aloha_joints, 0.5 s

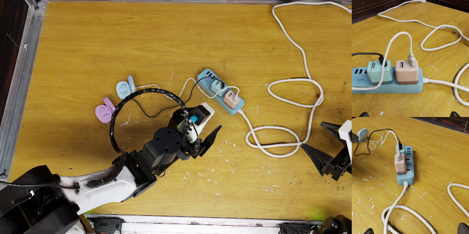R joints -30 46 23 -27 -65 -47, 228 -257 158, 67 66 -34, 70 -71 -1, 73. L joints -51 90 28 45 -6 -1, 277 -6 123, 68 -66 -31, -70 -71 -2, 69. Camera 49 59 793, 33 2 -95, 3 -100 -1
[-0.888, 1.569, 0.481, 0.792, -0.112, -0.010, 0.73, -0.526, 0.803, 0.395, -0.472, -1.129, -0.827, 0.77]

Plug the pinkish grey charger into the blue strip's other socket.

[-0.892, 1.574, 0.476, 0.778, -0.118, -0.025, 0.74, -0.526, 0.803, 0.395, -0.472, -1.129, -0.827, 0.76]
